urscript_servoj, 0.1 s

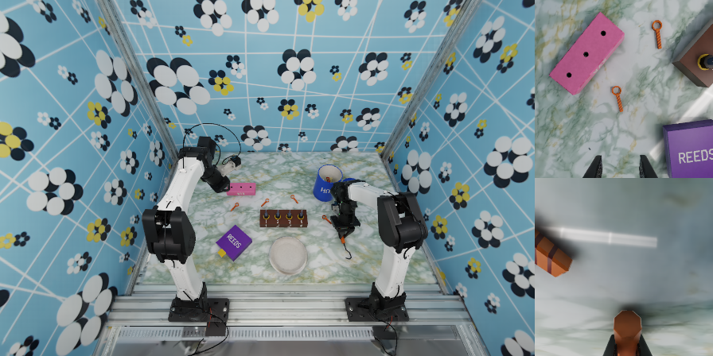R joints 12 114 73 -68 -2 5, 266 -244 17, -33 -4 -94, 11 -99 0, 13. L joints -4 106 102 -71 15 44, 398 234 187, 22 -27 -94, -76 -65 1, 27. Camera -116 65 884, 62 0 -78, 0 -100 -1
servoj([0.2097, 1.9921, 1.2808, -1.1918, -0.0286, 0.0817]) # right
rq_move(219) # right
servoj([-0.0661, 1.8512, 1.7858, -1.2418, 0.2631, 0.7607]) # left
rq_move(180) # left

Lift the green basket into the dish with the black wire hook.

servoj([0.1971, 1.9593, 1.2966, -1.2150, -0.0177, 0.0955]) # right
rq_move(255) # right
